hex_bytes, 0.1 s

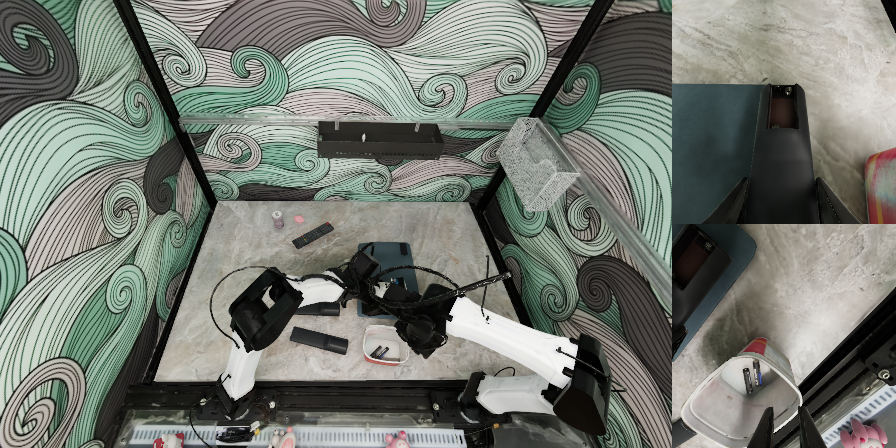R 215 770 247, 8 100 6, 64 -1 -77, 18. L 175 839 381, 73 69 -2, -2 -2 -100, 44. Camera 901, 1 77 64, 100 -2 0

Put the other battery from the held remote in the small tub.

800800800800800800CF97D780081E80080080092E
